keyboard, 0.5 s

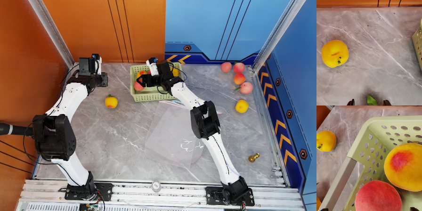R -87 846 669, -72 52 46, 69 51 51, 75. L -289 760 613, 3 72 69, 100 0 -4, 27. Camera 933, -1 86 51, 100 1 0

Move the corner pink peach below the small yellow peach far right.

R> a17 f20 w8 x1 L> x1
